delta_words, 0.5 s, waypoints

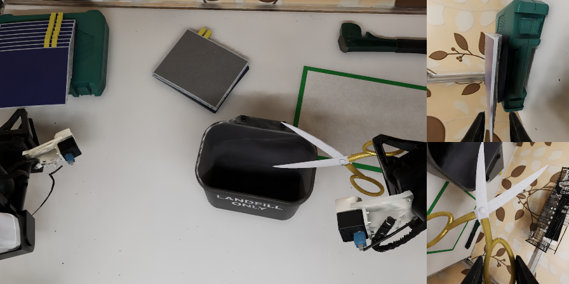R 205 609 239, -33 51 79, -35 -85 39, 35. L -391 814 396, -5 18 98, 5 98 -18, 28. Camera 908, -4 92 39, 100 4 0

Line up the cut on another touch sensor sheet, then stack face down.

R tipaway 0 close 35 L left 4 up 7 away 25 tipaway 1 cw 1 tipleft 3 open 1
